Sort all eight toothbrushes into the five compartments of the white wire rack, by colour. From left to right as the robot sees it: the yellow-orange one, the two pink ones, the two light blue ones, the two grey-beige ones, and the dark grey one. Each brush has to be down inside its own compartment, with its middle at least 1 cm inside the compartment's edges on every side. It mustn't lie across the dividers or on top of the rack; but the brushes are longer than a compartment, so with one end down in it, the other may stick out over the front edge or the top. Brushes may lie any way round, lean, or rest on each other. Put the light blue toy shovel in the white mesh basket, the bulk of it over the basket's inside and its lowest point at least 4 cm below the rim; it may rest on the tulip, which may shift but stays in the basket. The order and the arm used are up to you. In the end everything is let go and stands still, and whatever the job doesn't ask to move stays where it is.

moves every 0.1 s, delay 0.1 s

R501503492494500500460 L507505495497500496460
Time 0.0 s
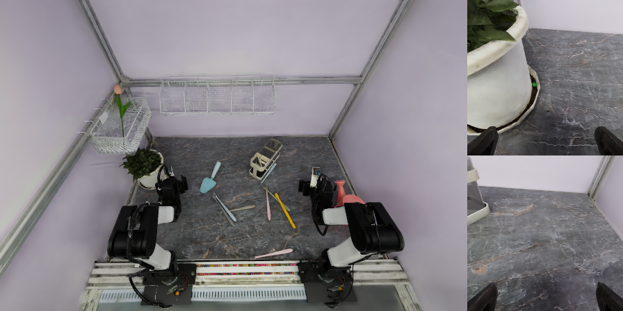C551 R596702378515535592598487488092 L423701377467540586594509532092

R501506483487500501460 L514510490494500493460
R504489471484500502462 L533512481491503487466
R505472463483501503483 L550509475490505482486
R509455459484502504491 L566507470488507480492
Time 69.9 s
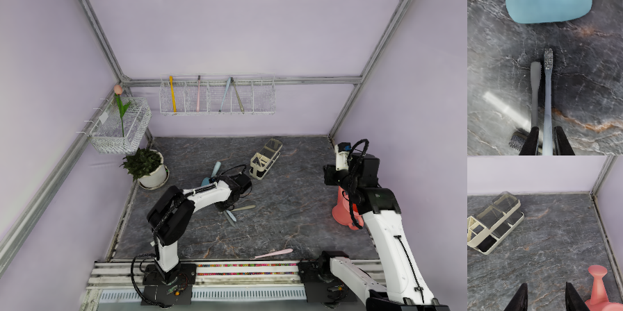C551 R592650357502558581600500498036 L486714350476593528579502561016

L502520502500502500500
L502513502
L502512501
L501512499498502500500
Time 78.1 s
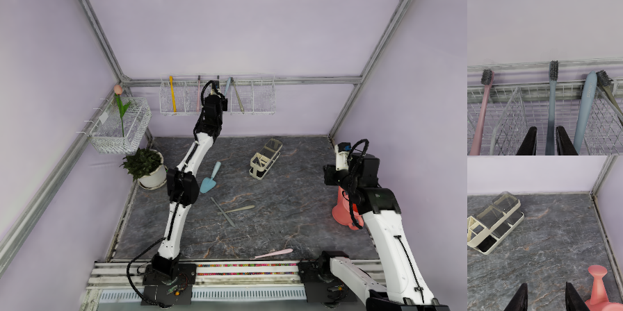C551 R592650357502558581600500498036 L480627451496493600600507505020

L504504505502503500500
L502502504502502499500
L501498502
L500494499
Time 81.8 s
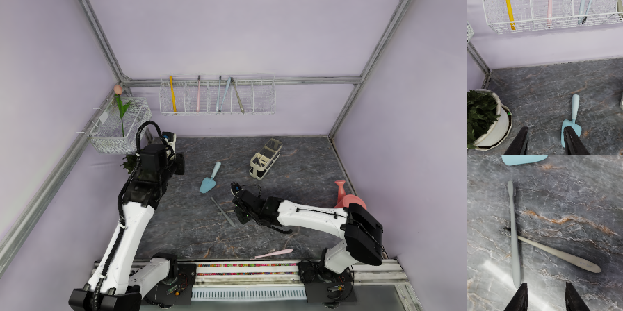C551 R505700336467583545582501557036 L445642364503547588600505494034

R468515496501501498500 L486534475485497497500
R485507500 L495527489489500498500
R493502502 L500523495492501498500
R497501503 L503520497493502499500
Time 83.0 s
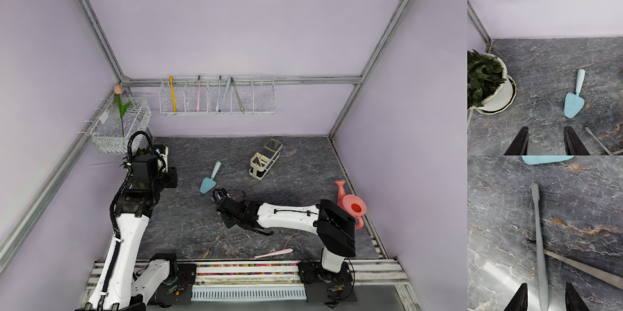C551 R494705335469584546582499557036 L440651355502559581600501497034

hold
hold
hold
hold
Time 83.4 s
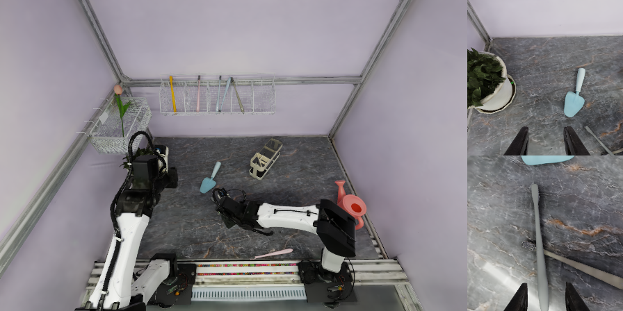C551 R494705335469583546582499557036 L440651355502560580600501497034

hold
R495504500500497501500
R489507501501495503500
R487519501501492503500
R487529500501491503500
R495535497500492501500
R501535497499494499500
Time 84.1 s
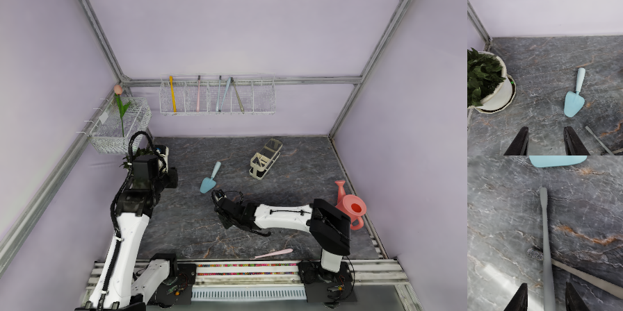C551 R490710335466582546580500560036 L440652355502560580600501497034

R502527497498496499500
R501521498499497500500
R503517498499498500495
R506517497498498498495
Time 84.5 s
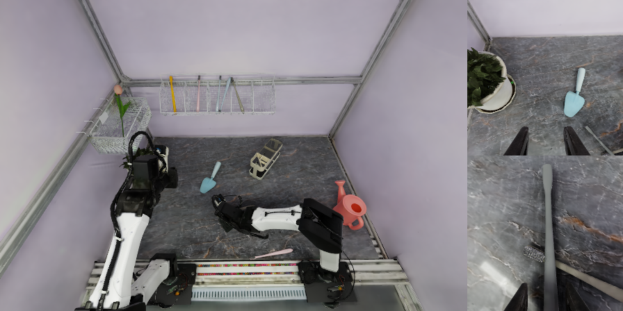C551 R490717335466583544578499562035 L440652355502560580600501497034

R507513497498498498492
R506510497498498499492
R505508497498498499492
R505507497498498499492
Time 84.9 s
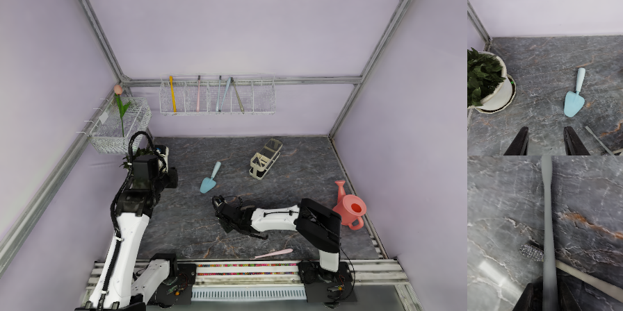C551 R491719335466583544578499562024 L440652355502560580600501497034

R505507497498498499492
R505507497498498499492
R505506497499498499493
R505506496499498498494
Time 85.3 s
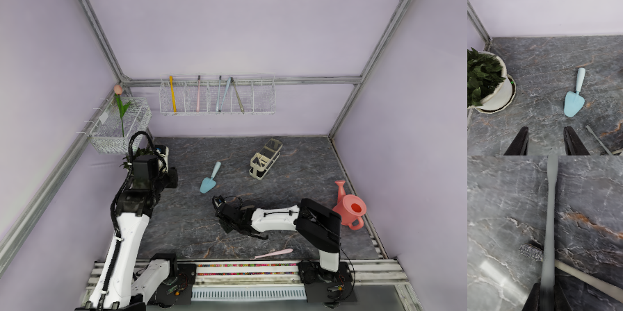C551 R490719335465583544578500563014 L440652355502560580600501497035

R506506496498498498495
R506506496498499497495
R511501495498499495506
R515496494497500493500
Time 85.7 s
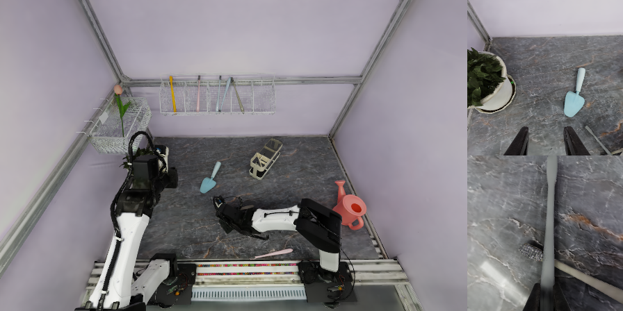C551 R490719335464582544577500564013 L440652355502560580600501497035

R515481494497500493500
R513466495497500494500
R503459499499501499500
R490453505502501505500
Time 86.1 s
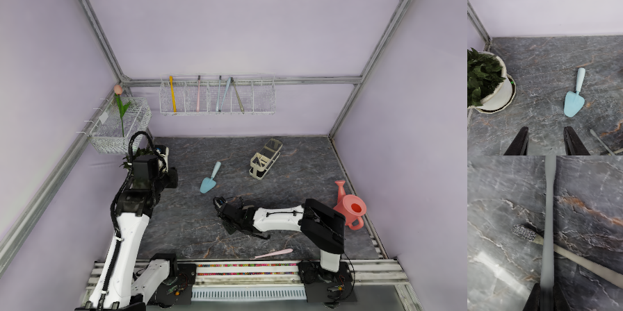C551 R495718332470587540576497565013 L440652355502560580600501497035

R486459508504501507500
R486466508504501508500
R488471507504501507500
R488472507504501508500
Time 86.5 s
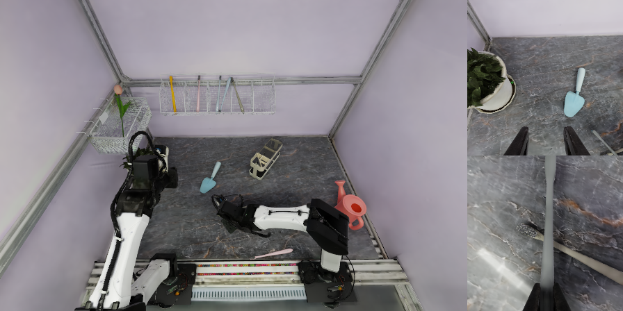C551 R495714332471588539576496565013 L440652355502560580600501497035

R487471508504501508500
R487471508504501508500
R487473508504501508500
R491481506503501506500
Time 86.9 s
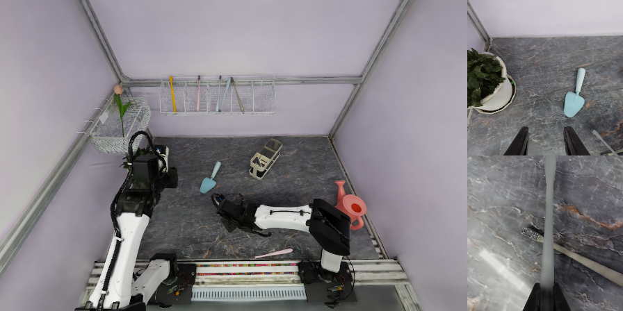C551 R493710332468586540576498565013 L440651355502560580600501497035

R496492504502501503500
R498499503
R499501502
R499501502
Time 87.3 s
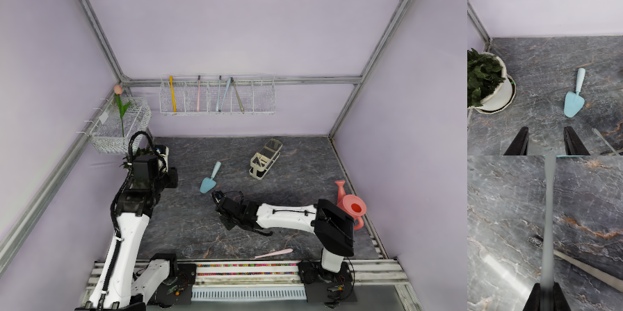C551 R492707333465584541576500565013 L440651356502560580600501497035

R499501502
R500502502
R500502501
R501502501
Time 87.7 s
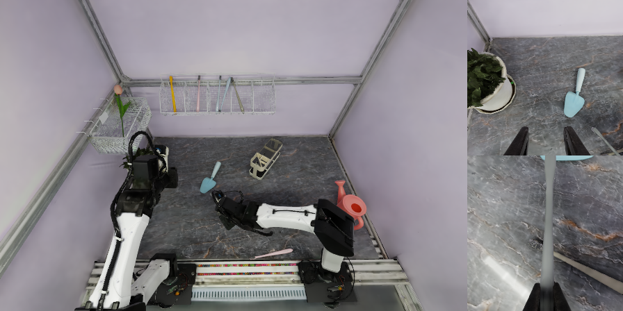C551 R491706333465584542576500565013 L440651356502560580600501497035

R501503500
R501503500
R501503500
R502495506502501501500
R503488512504502503500
R510472528508504506500
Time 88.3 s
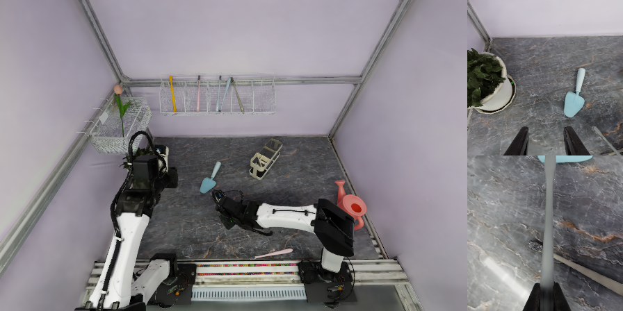C551 R492706334465583543577500564013 L440651356502560580600501497035

R516457540512506509500
R523443551516508512500
R527437556518509512500
R529441556519510511500
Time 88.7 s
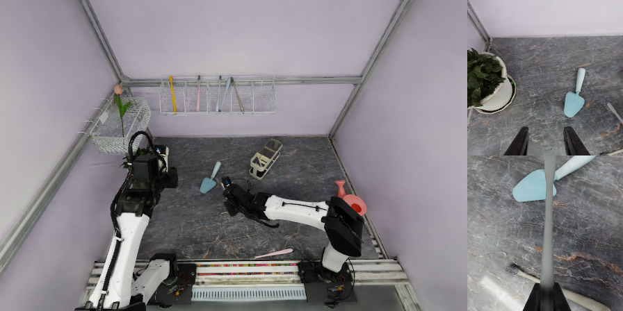C551 R497694348462575555583501556013 L440651356502560580600501497035

R529445556519510509500
R528444556519510508500
R527439556520510508500
R525431558522510508500
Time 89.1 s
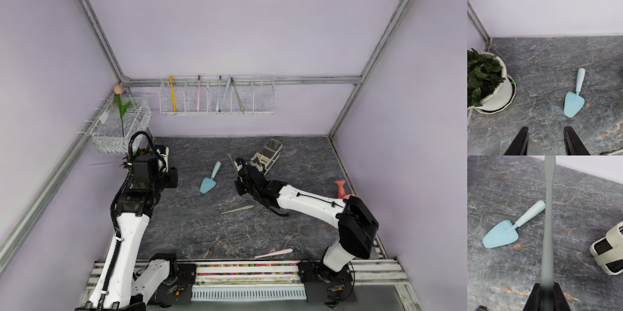C551 R507680368465561571590499544013 L440651356502560580600501497035

R524424558524510509500
R525424558525511508500
R525427557524511507500
R525433558523511505500
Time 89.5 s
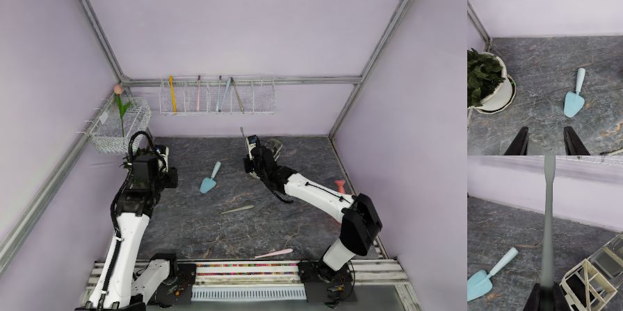C551 R517660387472541587595499531013 L440651356502560580600501497035

R524441559521511503500
R524447558520511501500
R524448557519511501500
R524447557519511501500
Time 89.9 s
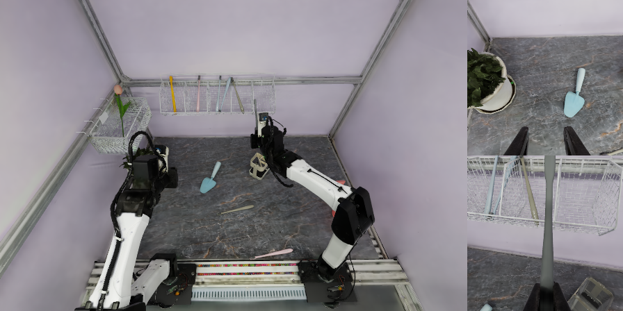C551 R527641406484520597599498517013 L440651356502560580600501497035

R523446557519511501500
R517460559516508500500
R510476560512505499500
R502500559506501498500
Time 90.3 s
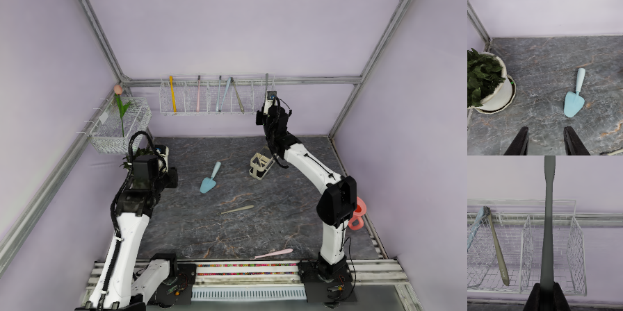C551 R534625424496503600600499504013 L440651356502560580600501497035

R496517556502499498500
R493530540495497497500
R491536526491496497500
R491531512490496498500
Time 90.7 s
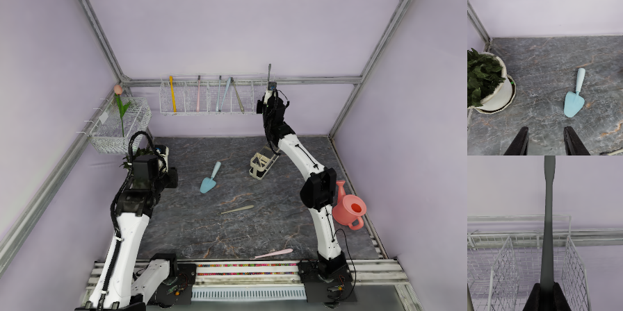C551 R538624442502495600600500498013 L440651356502560580600501497035

R491521507493496499500
R491515505496496500500
R491514504497496500500
R490514504497496500514
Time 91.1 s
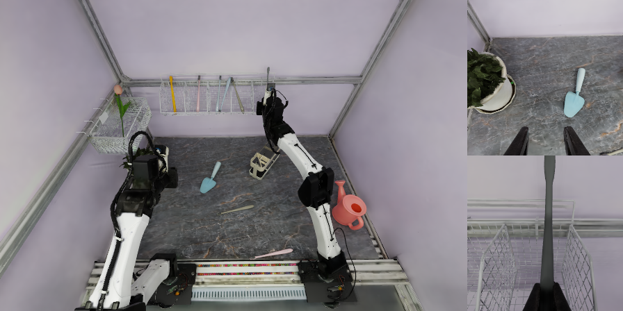C551 R538629445502501600600498498013 L440651356502560580600501497035

R490514504497496500512
R490514504497496500507
R490514504497496500500
R492513504497497500500
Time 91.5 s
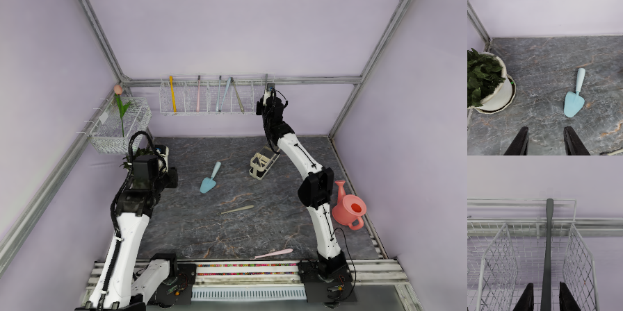C551 R538630445501502600600498499025 L440651356502560580600501497035

R495509502
R498503501
R500497499
R500496499
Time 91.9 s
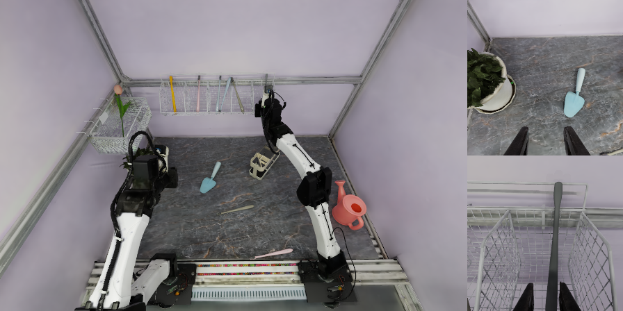C551 R536634446499505600600498502025 L440651356502560580600501497035

R501496499
R501497499
R501497499
R501498499
R501497499
R501497499
R501498499
R501498500
R501498499
R500498499
R501498499
R500498500
R502487493501500501500 L507505498498506502505
R503476485502501501500 L514511497497512504505
R505458467504501502500 L531527493493524508500
R507440450506501503500 L544542490490534511500
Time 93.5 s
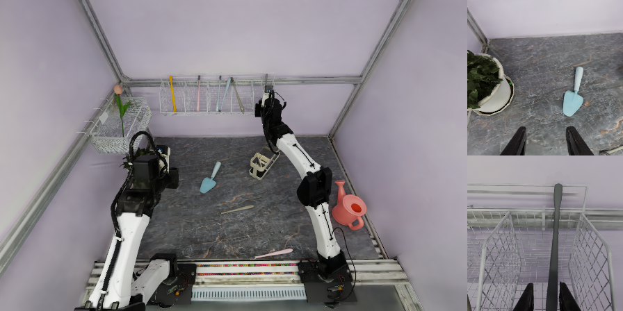C551 R536633445499505600600498502025 L442653355505560579600503492039

R509445429505499502511 L558554487489543513500
R510455417504497502511 L563559486489548513500
R523490418495494498506 L566561486491551511500
R533516427488493495500 L566559487493552509500
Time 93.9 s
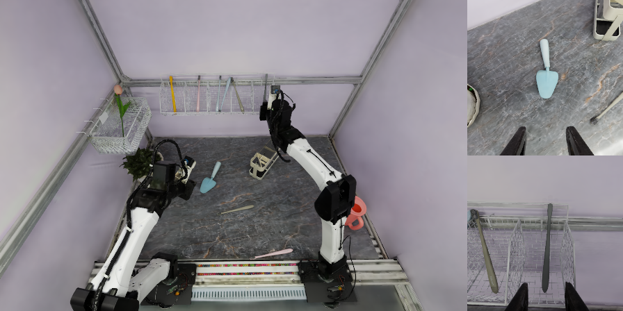C551 R539622424496506600600497504035 L460670351528573563587509451039

R542534435483493494500 L566559487495551507500
R546545437479494493500 L567558486495551504500
R548547435477495494500 L560555485495545502500
R546545432477495495500 L553551485494540500500
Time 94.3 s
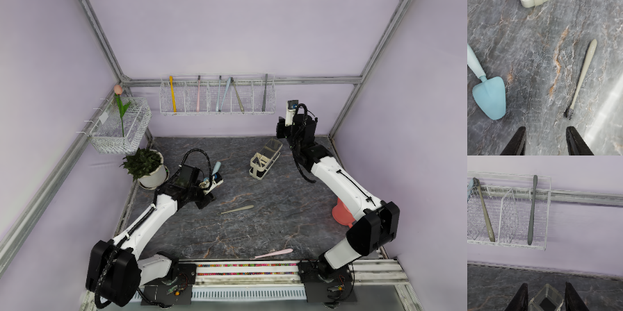C551 R554629402493521598599494509035 L480692347546582534551506414039

R545543429477496497500 L537538486495528500500
R545545429476497498500 L524527489495519500500
R544546429475500500500 L512511493497510499500
R544548429475501501500 L507502495498506498500
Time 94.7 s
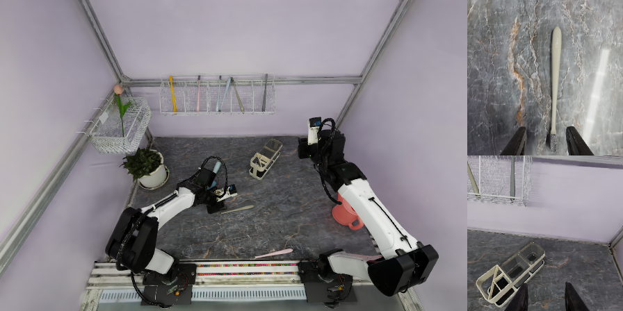C551 R569636383493536593599493510035 L490705343551585515527500404039

R541545435477504503500 L504498497499504498500
R539542440479506504500 L504497496498503498500
R528531459485505503500 L503498496498503498500
R519523474489504502500 L503498496498502498500
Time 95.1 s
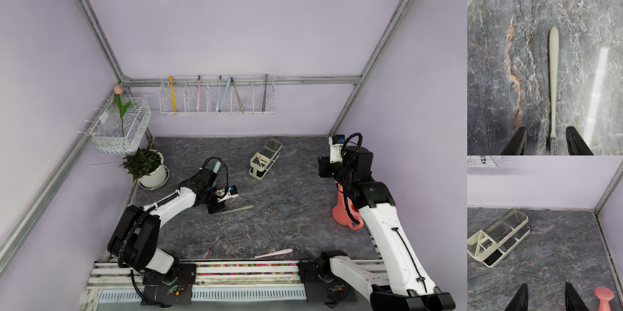C551 R588645362501552585600497501035 L491706343551585513524500403039

R507518487492501501500 L502498496498502499500
R501515493494499501500 L501499497
R498512495496498501500 L501499498
R497511495496498501500
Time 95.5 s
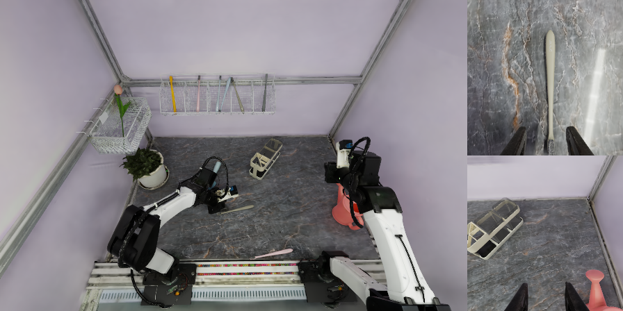C551 R592647358503556583600499497035 L492706343553584512523500403039

R498510495497499500500
R499509496497499500500
R499507496
R499504498
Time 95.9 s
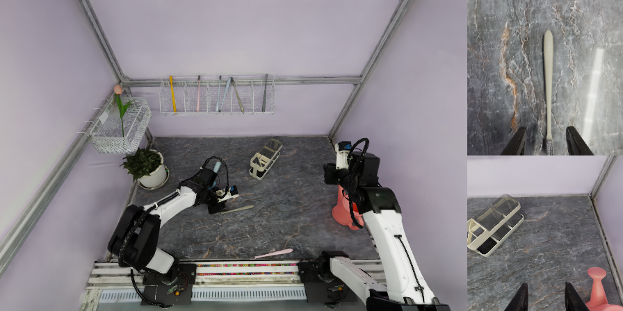C551 R591649358502558582600499498035 L492706342553584511522498403039

R499502499
hold
hold
hold
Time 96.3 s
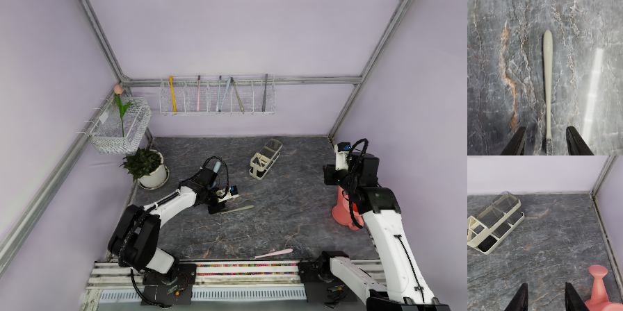C551 R591650357502559581600500498035 L492706342553584510522498402039

hold
L502504504502499499495
L505508507504499498495
L506518506504499497492
L504529502503499498494
L501534497
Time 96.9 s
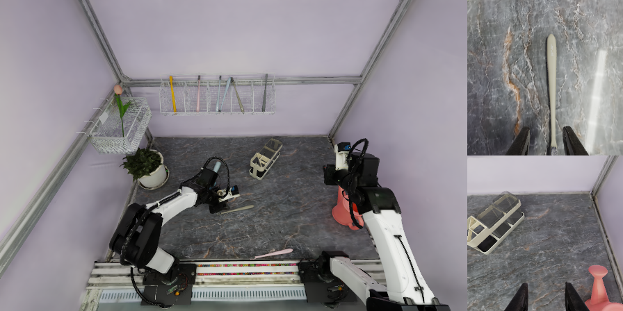C551 R591650357502559581600500498035 L494708344554583512521501402031

L500530496500499500500
L500522499
L499518501
L498517498500498500495
